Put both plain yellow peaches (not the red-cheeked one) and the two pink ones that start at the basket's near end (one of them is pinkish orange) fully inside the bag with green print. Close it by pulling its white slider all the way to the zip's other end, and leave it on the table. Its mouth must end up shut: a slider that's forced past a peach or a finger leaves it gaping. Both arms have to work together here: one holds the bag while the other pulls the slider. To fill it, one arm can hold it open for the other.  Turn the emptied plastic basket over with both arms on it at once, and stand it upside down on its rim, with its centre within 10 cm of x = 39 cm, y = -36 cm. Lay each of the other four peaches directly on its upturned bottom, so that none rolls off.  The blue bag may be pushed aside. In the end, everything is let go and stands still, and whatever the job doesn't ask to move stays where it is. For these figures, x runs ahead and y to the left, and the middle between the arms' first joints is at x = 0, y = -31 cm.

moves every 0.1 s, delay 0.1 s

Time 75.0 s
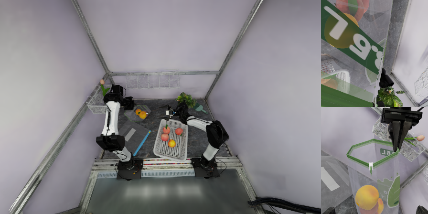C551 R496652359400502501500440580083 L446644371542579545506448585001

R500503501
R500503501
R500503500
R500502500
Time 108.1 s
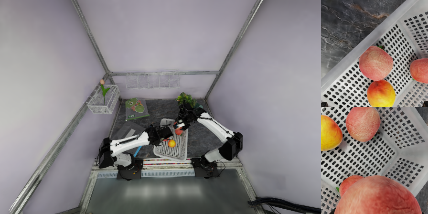C551 R537678341460591508452472583071 L500681319512589543580465549090

R542501489500515500490 L528508488509509515500
R541502489501515500490 L529509488510510515500
R541506489500515500490 L529509488510510515500
R540510488500514500490 L529509488511511515500
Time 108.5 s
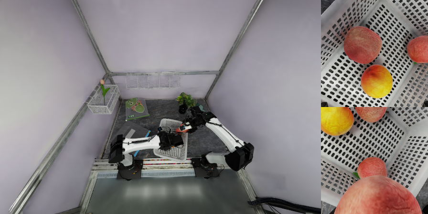C551 R552679336462591515467472590071 L514683312509587548590473534090

R539512489500514500490 L529508489511512515500
R537515488500513500490 L516507495509508513500
R536516488501512500490 L503505501507504510500
R534519489501511500490 L493503505505501508500
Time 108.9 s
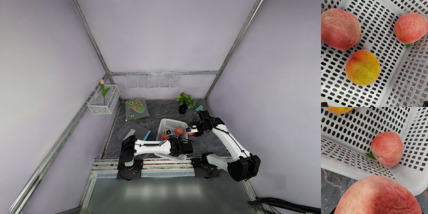C551 R564684332465592520482473594071 L524684308508585552595477523090

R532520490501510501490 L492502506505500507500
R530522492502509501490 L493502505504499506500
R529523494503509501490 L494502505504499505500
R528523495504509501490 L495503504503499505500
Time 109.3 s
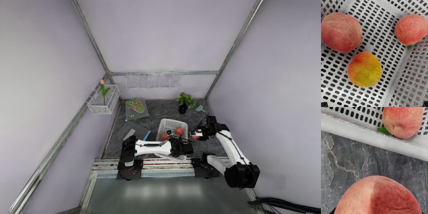C551 R577693327470593523498475597071 L523684309505584554596480521090

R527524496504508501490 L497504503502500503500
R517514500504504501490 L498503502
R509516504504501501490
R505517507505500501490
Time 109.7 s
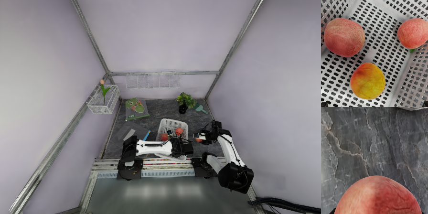C551 R585700324473593526507475597071 L522685309503583556596482521090

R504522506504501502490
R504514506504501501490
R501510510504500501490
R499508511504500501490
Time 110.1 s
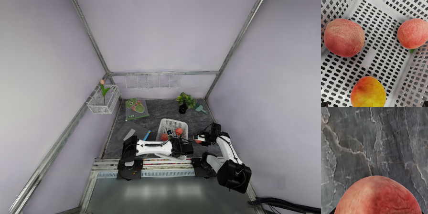C551 R586707324473592527508474596071 L522685309503583556596482521090

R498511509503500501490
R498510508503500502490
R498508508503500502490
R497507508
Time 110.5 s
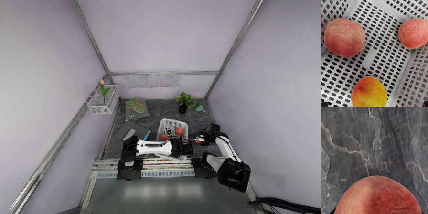C551 R586710325473592528508473596071 L522685309503583556596482521090

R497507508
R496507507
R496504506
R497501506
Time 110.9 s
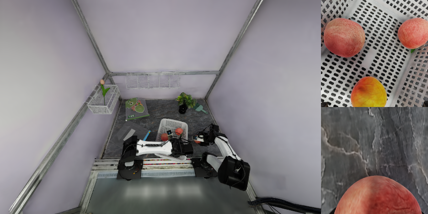C551 R586713326473592529508472596071 L522685309503583556596482521090

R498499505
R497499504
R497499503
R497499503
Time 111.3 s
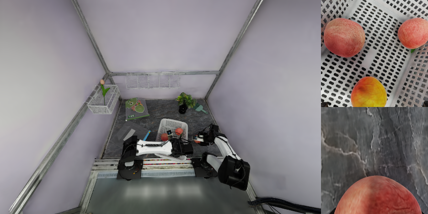C551 R586713326473592529508472596071 L522685309503583556596482521090

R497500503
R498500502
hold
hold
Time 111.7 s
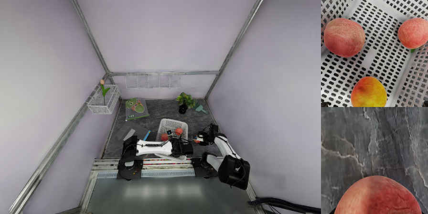C551 R585713327472591530509471595071 L522685309503583556596482521090

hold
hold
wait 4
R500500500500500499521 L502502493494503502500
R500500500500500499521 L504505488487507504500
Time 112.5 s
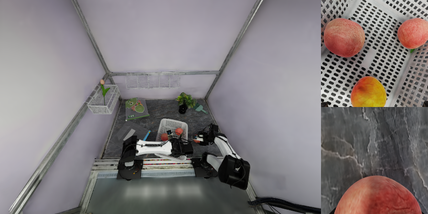C551 R585713327471591530509471595074 L522685309503583555596482521090

R500500500500500499516 L507506483482510505500
L509506482480512505500
R504485497 L508515486483511505500
R506470495 L506526489485509506500
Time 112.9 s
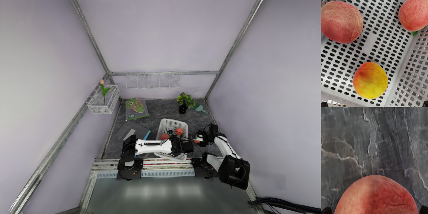C551 R585713327471591530509471595090 L524685305507591541598487514090

R507464495 L505529492489507506500
R500459497499498497500 L505535497492504505500
R491462494495496496500 L504538500495503504500
R487465494494495495500 L505536503497501502500
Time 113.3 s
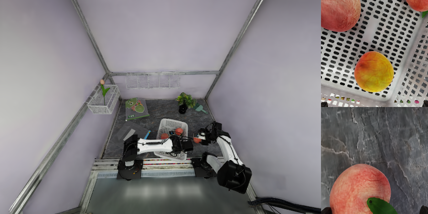C551 R585700328473590533506468594090 L524692303505595532599492509090

R484471497493496492500 L506536505
R485479498493498491500 L508534506
R486485500493499491500 L508533506
R495490501495502492500 L507527505
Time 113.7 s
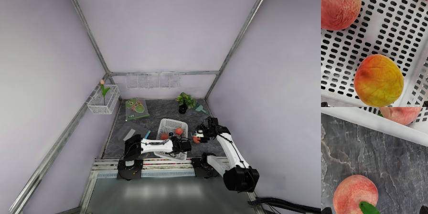C551 R577692329475593527495471596090 L524700304505595531599492509090

R498492502496503492500 L506524505
R498492503497502493500 L505522505
R497492504498501493500 L504522505
R498492505499501494500 L503522504
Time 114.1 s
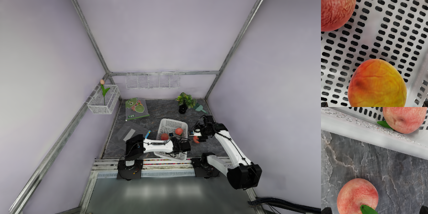C551 R574690329479595522492476597090 L525704305506595531599491508090

R499492505499501494500 L503521503
R499492505499501494500 L502520503
R498492505499501494500 L502520504
R499493505500501495500 L501520504
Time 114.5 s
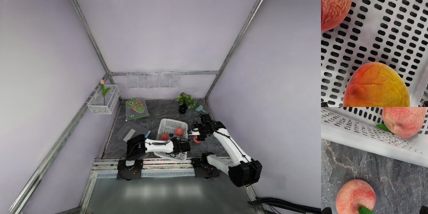C551 R572689329482596521491477597090 L525707305506595531599491508090

R501494504500501496500 L501518503
R503495503501501497500 L500515502
R504496503501501497500 L500513502
R504496503 L500512502499500503500
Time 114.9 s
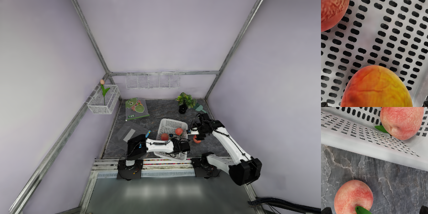C551 R571689330484596521490478597090 L526708306507595531599490508090

R503496503 L499512502499500503500
R503496503 L499512502499500503500
R503496502 L500510502
R502498502 L500506501
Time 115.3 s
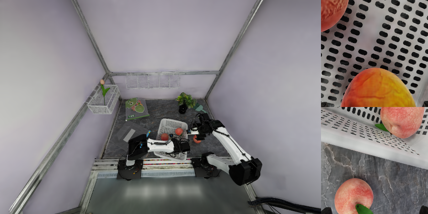C551 R571688330485597521490477597090 L525710306505595531599492508090

L501502500
hold
hold
hold
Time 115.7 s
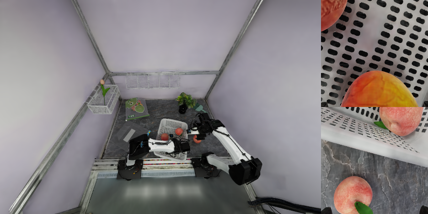C551 R572688331487597521490477597090 L525711306504595530599493508090

hold
L500499500500500500462
L500499500500500500462
L500499500500500500479
L500499500500500500486
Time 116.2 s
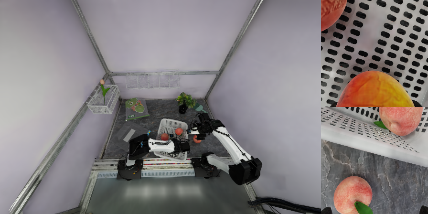C551 R572688331487597521490477597090 L525711306504595530599493508066

L500499500500500500486
L500499500500500500486
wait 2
L500485498
L499470496
L499456494
L499462494
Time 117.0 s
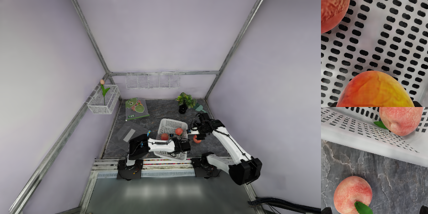C551 R572688331487597521490477597090 L526707306503595530600495508066

L496457493
L494454490
L495447489
L494456491
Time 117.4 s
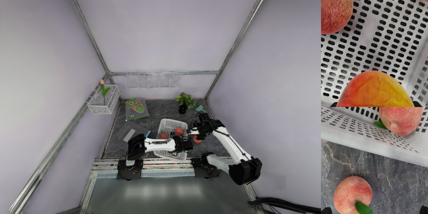C551 R572688331487597521490477597090 L527696305503595530600495508066

R492497503499498498500 L489456492
R484494506498496495500 L484456493
R479492508497495492500 L484450493
R476493510496495489500 L474454497
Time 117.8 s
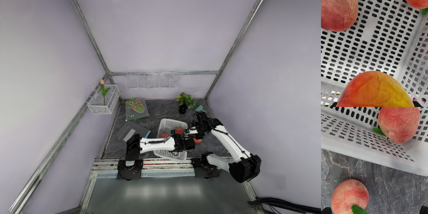C551 R567686332487597520485478596090 L525687304503595530600495508066

R474493511496495486500 L461463501
R472496512496494485500 L451477506
R472498512496494484500 L448488510
R474502512495495483500 L450496513
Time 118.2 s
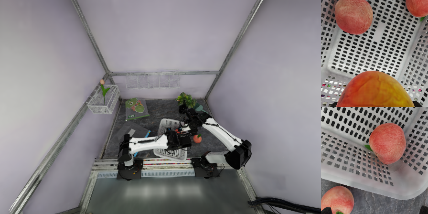C551 R555683337495599516472483595090 L516677304504595530599493509066

R475505511495494482500 L454498512
R475508511495494482500 L457498512
R476510510495493482500 L459497512501502498490
R489507506497496486500 L460497512501502497490
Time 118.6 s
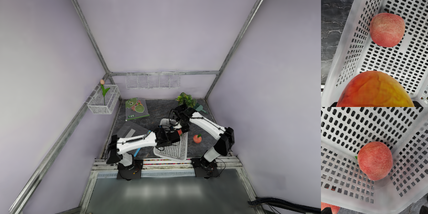C551 R540685342509599512461493592090 L498677310501595530599495511066

R501505501498498490500 L460498512501503497490
R512502496498500493500 L461500512501503497490
R511500496499500495500 L461501512501503498490
R510500498499500496500 L462504511501504498490
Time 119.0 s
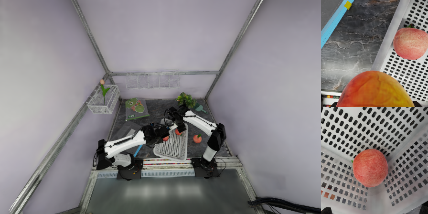C551 R538686343514598511458496591090 L484677314502595530599494513066

R508500498499500496500 L463506511501504498490
R507500498499500497500 L463508511501505498490
R505500499 L465509512501505498490
R503500500 L466512512502506498490
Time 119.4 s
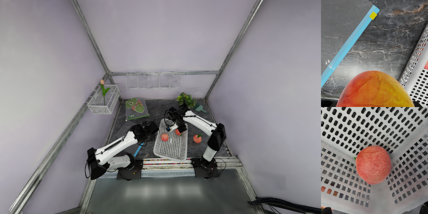C551 R539686342517598510458498591090 L471680318501596529599495514066

R502501500 L468514512502507498490
L469516512502507498490
L471516513503508497490
L473518514503508497490
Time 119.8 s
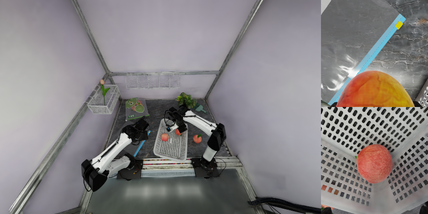C551 R540686342518598510458498591090 L455686321500596526599496516066

L473519514504508497490
L474519516505509497490
L474519517506509497490
L475519519506509498490
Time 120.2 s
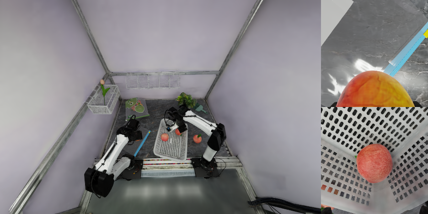C551 R540686342518598510458498591090 L443694324500597524598495517066

L476519520507509498490
L486513517506509498490
L492516516506508499490
L496518516507507499490
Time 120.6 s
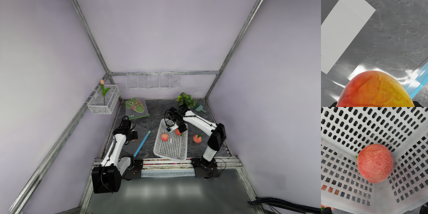C551 R540687342518598510458499591090 L436699326502597524599494515066

L495522514506505499490
L496514513506503499490
L500510514507503499490
L502508514507503499490
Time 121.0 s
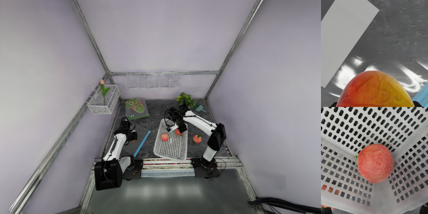C551 R540687342518598510458499591090 L434706328503597525599494511066

L502511511505502499490
L502511509504501499490
L502509509505501499490
L502508509505501499490
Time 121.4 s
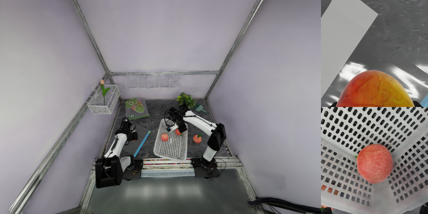C551 R540687342518598510458498591090 L434710329504597525599494510066

L502508509505501499490
L502508509505500499490
L502505508504500499490
L502502507504500499490
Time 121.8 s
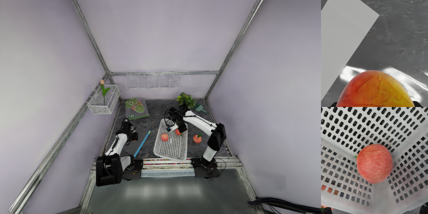C551 R540687342518598510458498591090 L434712329504597526599494510066

L502500507504500499490
L503499506504500499490
L503499505504500499490
L503499505504500499490
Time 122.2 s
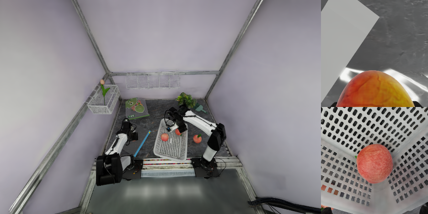C551 R540687342518598510458498591090 L434712330504596527599494510066

L502499504503500499490
L502498503
L501498502
hold
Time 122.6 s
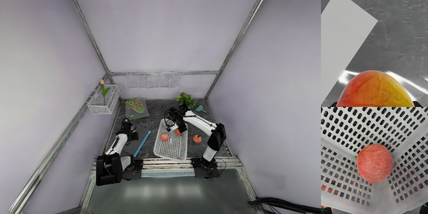C551 R540687342518598510458498591090 L434712331504596529599493509066

hold
hold
hold
R501513502 L500500500500500500525
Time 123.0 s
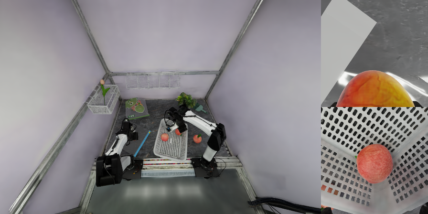C551 R540687342518598510458498591090 L434712331504595530599493509066

R503526503 L500500500500500500525
R504537504 L500500500500500500518
R501539507
R497535510503500502500 L500485497
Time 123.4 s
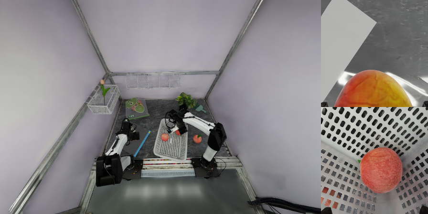C551 R543697341520598507459502591090 L434712331504595530599493509090

R495533511504500503500 L500471495
R495528510503500503500 L499464495
R496531509 L506458496500506501500
R497534508 L514461491498511503500
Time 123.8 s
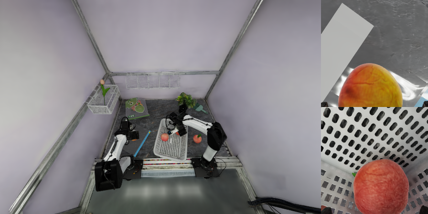C551 R543704342518598510459499591090 L434704331504595532599493509090

R497532506 L515469489497511503500
R497524505 L520475490498516505500
R495514505 L522481491498519507500
R496508503 L528482494499523509500
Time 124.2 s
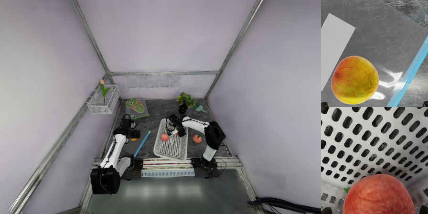C551 R543711344517598512459496591090 L442695329508595531600494493090

R497508501 L528480497501524510500
R499508500 L527481499502523510500
R499508499 L526483499502523511500
R499507499 L525486500502523511500
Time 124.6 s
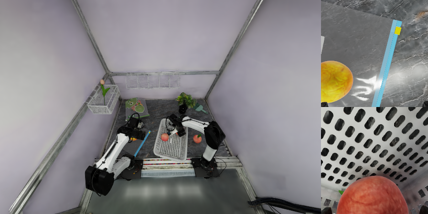C551 R543712344517598512459496591090 L453690329511594531595499469090

R499504499 L525487501502523511500
L515490502502515509500
L514491503503514509500
L513492503503514508500
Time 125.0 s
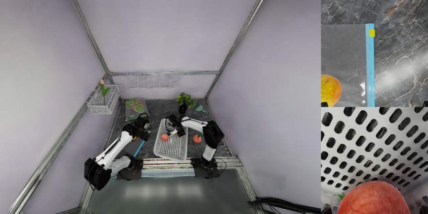C551 R543713344518598511459498591090 L463687328511595530585507448090

L515491503503515508500
L509492504502511506500
L507493504502509506500
L506494504502508506500
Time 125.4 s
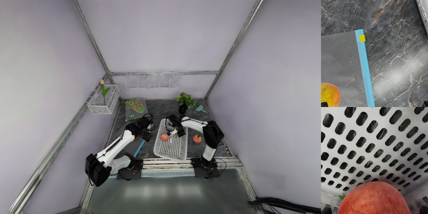C551 R543713344517598510459498591090 L468685328511595530578511438090

L508494504502509506500
L508494504502508505500
L507494504503508505500
L507494504503508505500
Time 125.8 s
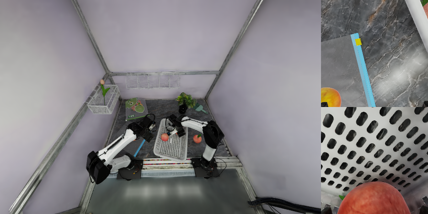C551 R543713344517598510459498591090 L471685327511595530572513432090

L507494504503508505500
L504495505502505504500
L501495505502503503500
L499495505502502503500
